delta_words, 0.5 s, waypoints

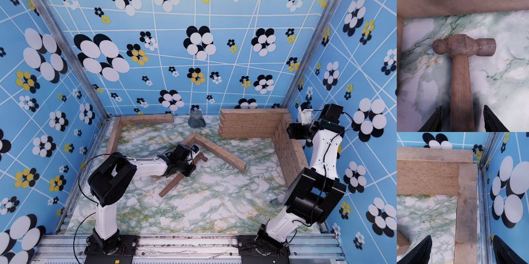R 433 633 528, 2 73 68, 100 -3 1, 71. L -54 861 479, 37 82 44, 75 2 -66, 50. Camera 882, -1 77 64, 100 1 0

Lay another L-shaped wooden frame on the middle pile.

R right 9 down 32 away 30 tipaway 0 open 1 L left 11 up 30 near 17 tipnear 1 tipleft 1 open 1
